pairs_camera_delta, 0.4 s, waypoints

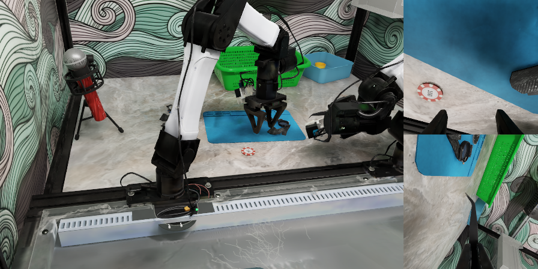R 364 -59 1022, -17 -17 97, -34 -91 -22, 8. L 176 -24 1031, 1 90 43, 81 -26 53, 55. Camera 557, 2 -86 -51

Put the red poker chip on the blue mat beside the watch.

R: grip=-8 | L: position x=-47 y=+30 z=-45 rotation rx=+7.1 ry=+17.3 rz=+13.1 grip=+1
